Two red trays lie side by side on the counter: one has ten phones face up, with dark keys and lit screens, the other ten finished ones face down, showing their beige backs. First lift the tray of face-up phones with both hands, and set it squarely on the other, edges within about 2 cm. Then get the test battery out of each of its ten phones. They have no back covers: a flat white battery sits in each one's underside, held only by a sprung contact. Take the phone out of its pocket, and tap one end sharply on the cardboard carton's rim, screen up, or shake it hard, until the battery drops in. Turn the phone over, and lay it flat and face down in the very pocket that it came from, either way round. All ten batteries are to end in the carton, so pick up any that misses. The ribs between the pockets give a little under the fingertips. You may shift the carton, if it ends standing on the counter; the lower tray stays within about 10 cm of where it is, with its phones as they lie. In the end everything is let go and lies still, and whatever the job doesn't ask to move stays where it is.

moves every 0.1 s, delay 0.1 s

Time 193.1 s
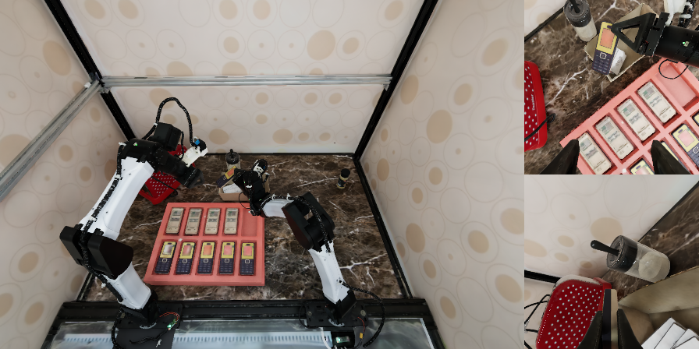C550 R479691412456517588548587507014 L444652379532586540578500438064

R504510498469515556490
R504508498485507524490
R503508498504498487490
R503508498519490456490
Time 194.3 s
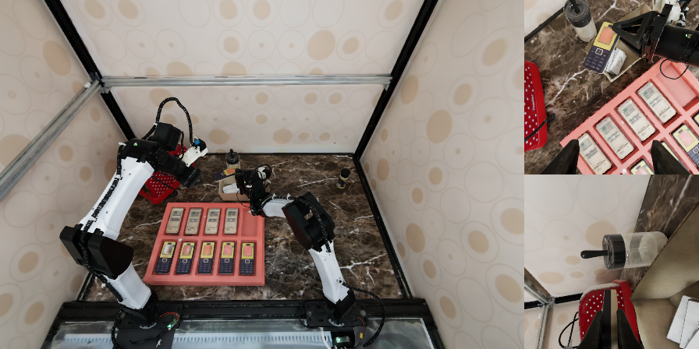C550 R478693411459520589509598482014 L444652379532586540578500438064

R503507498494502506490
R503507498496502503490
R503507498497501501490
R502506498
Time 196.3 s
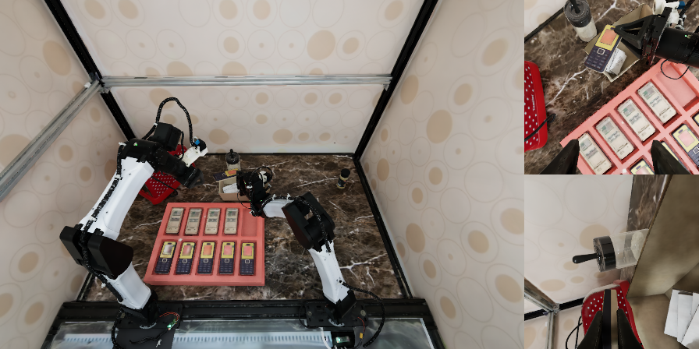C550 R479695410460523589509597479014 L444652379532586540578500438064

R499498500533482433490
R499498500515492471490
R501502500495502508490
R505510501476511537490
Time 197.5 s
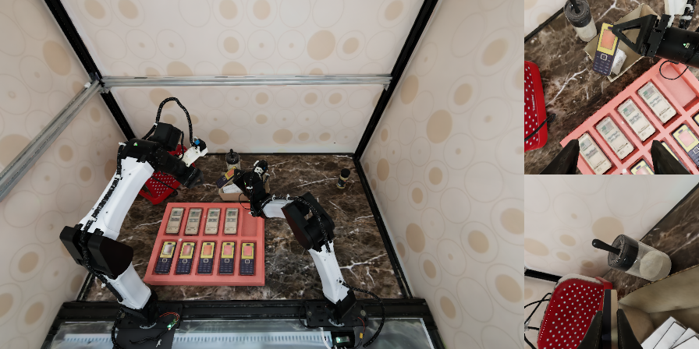C550 R479691411456516588548587508014 L444652379532586540578500438064

R504509500467515556490
R501504500485507525490
R500502500504498489490
R499500500520490458490
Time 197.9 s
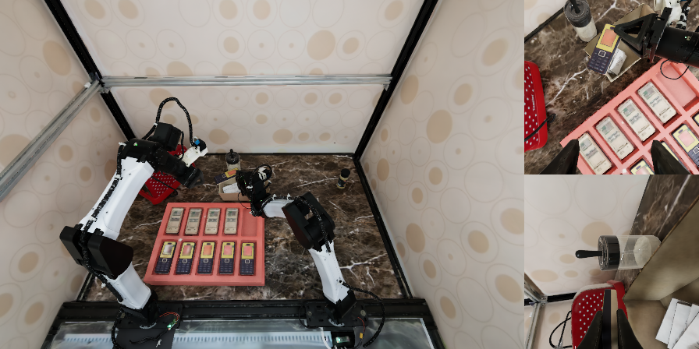C550 R480695411459521589520597486014 L444652379532586540578500438064

R499500500528485442490
R499500500512493475490
R500504500493503509490
R504511500475511538490
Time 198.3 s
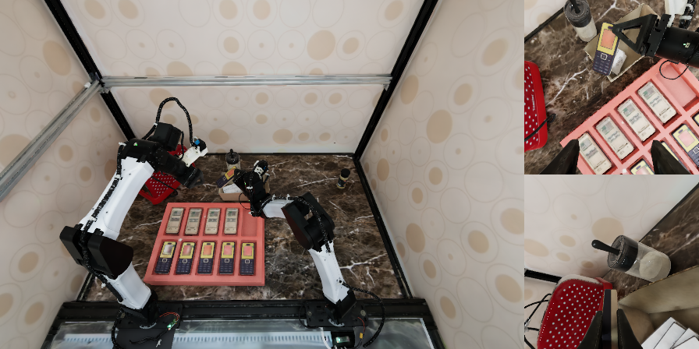C550 R480691411456516588548587508014 L444652379532586540578500438064

R503509500467515556490
R501504500475512546490
R500501500484508530490
R500500500492504516490
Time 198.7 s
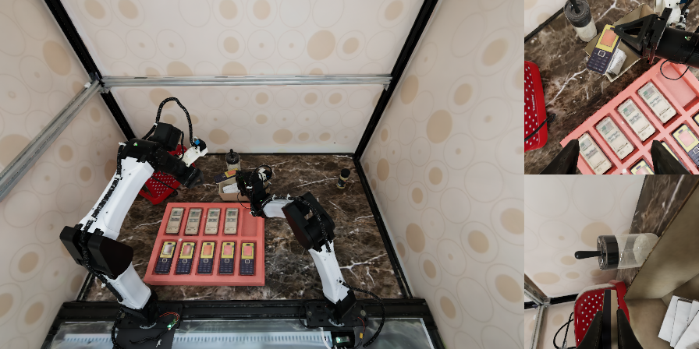C550 R479695410459522589511598482014 L444652379532586540578500438064

R500500501495503509490
R500499501497502506490
R500499500498501504490
hold
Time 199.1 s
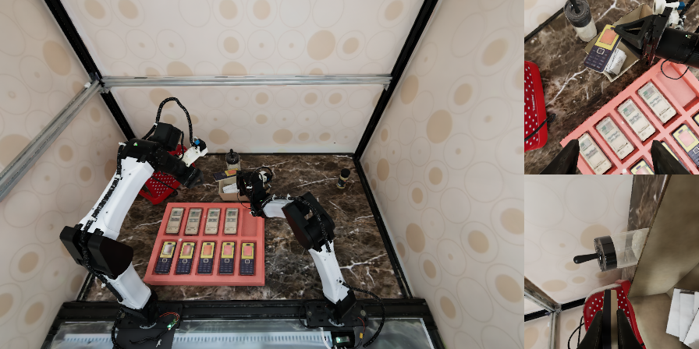C550 R479695410460522589502597476014 L444652379532586540578500438064

hold
hold
hold
R500498501511494479490
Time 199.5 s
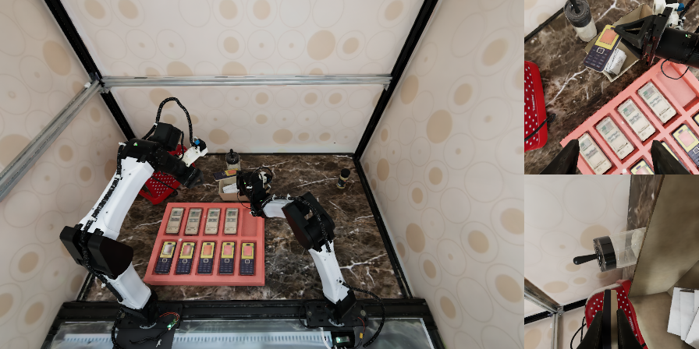C550 R479695410460523589500597475014 L444652379532586540578500438064

R500498501521489458490
R499499500529484441490
R499498500533482432490
R499498500516491469490
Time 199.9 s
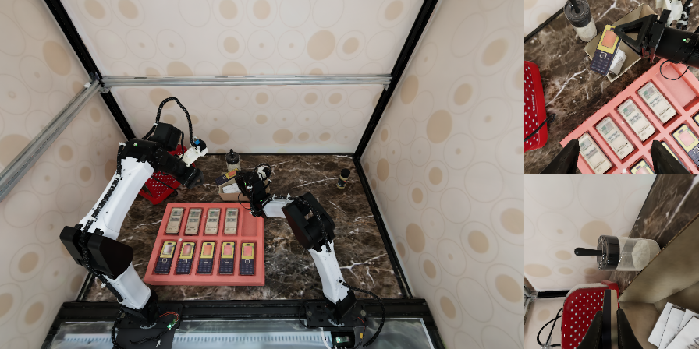C550 R480694411458521589534594494014 L444652379532586540578500438064

R500501500496502506490
R504509500478510536490
R504508500470515554490
R502504500487507523490
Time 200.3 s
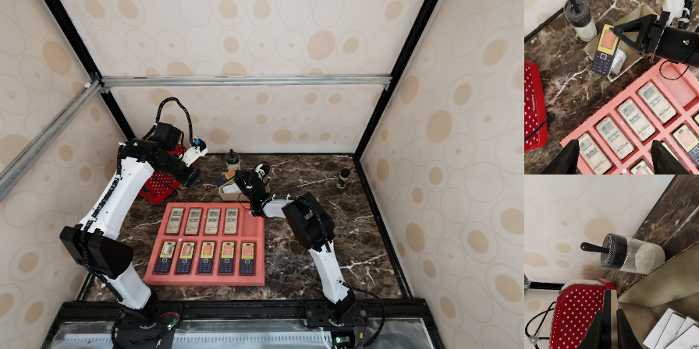C550 R480694411458520588532595494014 L444652379532586540578500438064

R501502500506497487490
R501501500521489456490
R500501500529485439490
R501501500513493472490
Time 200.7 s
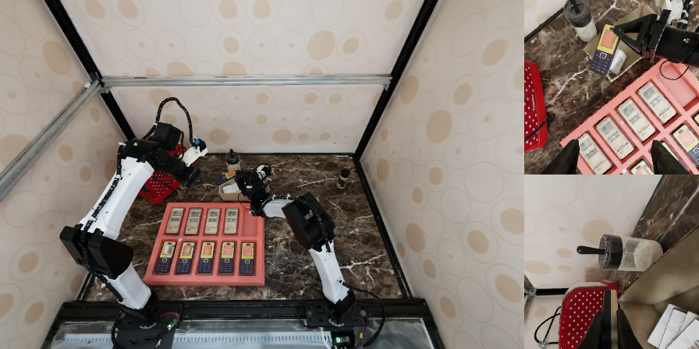C550 R480694411458520588536593496014 L444652379532586540578500438064

R501502500495503508490
R505510500477511537490
R504508500469515555490
R502505500487507523490
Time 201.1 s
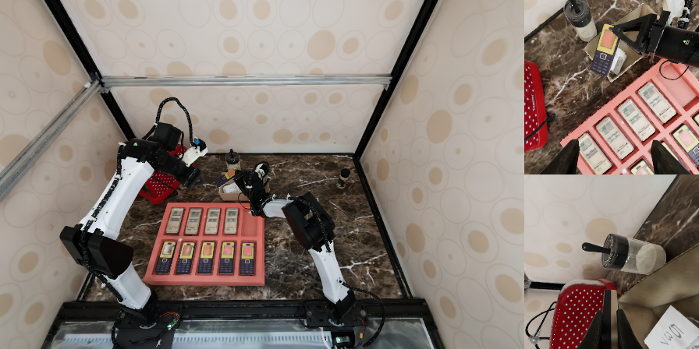C550 R479693411458520589532595494014 L444652379532586540578500438064

R501503500505497487490
R501503500521489456490
R501503500529485439490
R501503499513493471490
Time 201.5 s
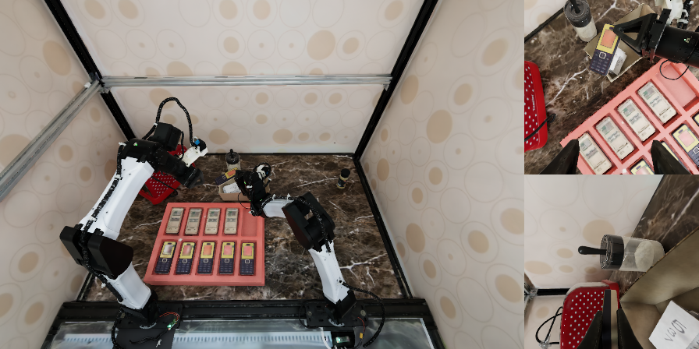C550 R480693411458520589536593496014 L444652379532586540578500438064

R501503499495503509490
R504510500477511537490
R504508500469515555490
R502506500476512544490
